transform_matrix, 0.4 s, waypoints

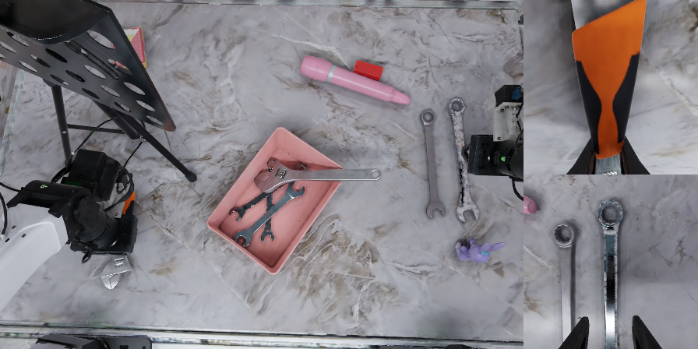R 387 -391 68, 41 0 -91, 0 -100 -1, 38. L 204 274 19, -12 0 -99, 0 -100 0, 22. Camera 149 0 755, 26 2 -97, 3 -100 -1
right matrix: 0.912 -0.002 0.410 0.387 -0.005 -1.000 0.004 -0.391 0.410 -0.006 -0.912 0.068; gripper: 0.038
left matrix: 0.993 -0.003 -0.115 0.204 -0.003 -1.000 0.000 0.274 -0.115 0.000 -0.993 0.019; gripper: 0.022

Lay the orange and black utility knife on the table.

right matrix: 0.912 -0.001 0.409 0.387 -0.004 -1.000 0.006 -0.391 0.409 -0.007 -0.912 0.068
left matrix: 0.995 -0.001 -0.103 0.207 -0.001 -1.000 -0.001 0.274 -0.103 0.001 -0.995 0.021; gripper: 0.000
